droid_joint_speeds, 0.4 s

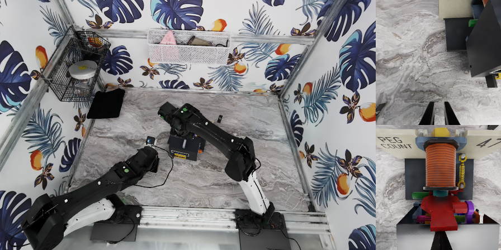R joints 52 129 128 -80 19 62, 335 31 163, 35 -7 -93, -21 -98 -1, 0. L joints -42 55 27 -20 -21 -21, 239 173 107, 70 -14 -70, -21 -98 -2, 11. Camera -144 17 936, 56 0 -83, 3 -100 2

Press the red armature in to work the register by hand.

[0.00, 0.01, 0.03, -0.02, 0.00, 0.00, 1.00, 0.00, 0.00, 0.00, 0.00, 0.00, 0.00, 0.89]
